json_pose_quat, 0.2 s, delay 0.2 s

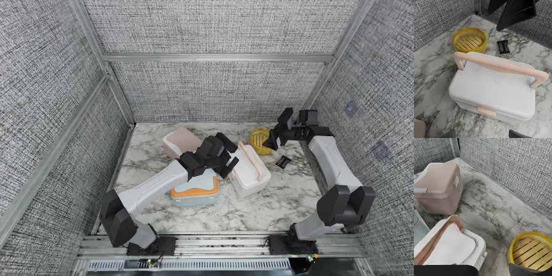R 396 -229 249, 51 67 -53, 78 -63 -4, 73. L 273 -13 230, 48 -63 -61, -80 -60 0, 74. Camera -121 66 900, 63 -1 -77, -1 -100 0
{"right": {"position": [0.396, -0.229, 0.249], "rotation": [0.226, -0.793, -0.369, -0.429], "gripper": 0.073}, "left": {"position": [0.273, -0.013, 0.230], "rotation": [0.198, 0.802, -0.398, 0.398], "gripper": 0.074}}

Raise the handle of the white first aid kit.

{"done": true}
